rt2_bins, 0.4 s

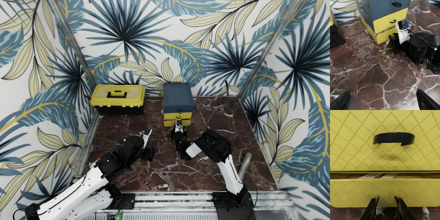R 438 -42 40, 98 3 -22, 4 -100 1, 31. L 221 132 220, 69 -39 -61, -49 -87 0, 92. Camera -105 59 902, 62 -2 -78, -1 -100 1

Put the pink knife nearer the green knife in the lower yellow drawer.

0 131 128 128 128 128 128 191 126 128 132 126 124 128 0
